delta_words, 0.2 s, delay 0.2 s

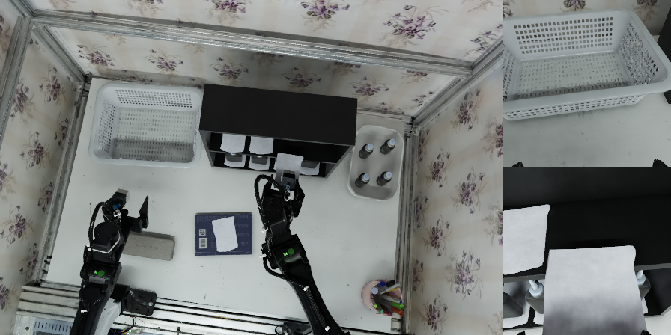R 102 1228 244, 16 46 88, 98 2 -19, 66. L -328 1286 208, 18 42 89, 98 0 -20, 75. Camera 1481, 1 97 23, 100 -1 0

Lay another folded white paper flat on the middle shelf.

R right 8 down 2 away 33 tipnear 1 ccw 4 tipright 1 close 1 L right 0 close 1
